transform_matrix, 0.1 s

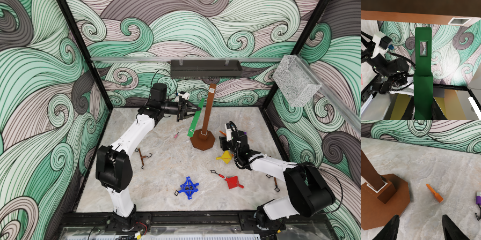R 395 -189 115, 86 11 -51, 16 -98 7, 57. L 360 -9 364, -7 -99 -9, 5 -9 99, 20. Camera -135 75 876, 65 -1 -76, -1 -100 1
right matrix: 0.492 0.163 0.855 0.395 0.141 -0.984 0.106 -0.189 0.859 0.068 -0.507 0.115; gripper: 0.057
left matrix: 0.996 0.050 -0.071 0.360 -0.067 -0.092 -0.994 -0.009 -0.056 0.995 -0.088 0.364; gripper: 0.020

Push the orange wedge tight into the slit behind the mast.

right matrix: 0.394 0.386 0.834 0.415 0.216 -0.921 0.324 -0.189 0.893 0.053 -0.446 0.123; gripper: 0.058
left matrix: 0.989 0.009 -0.146 0.341 -0.146 -0.011 -0.989 -0.017 -0.011 1.000 -0.009 0.396; gripper: 0.000
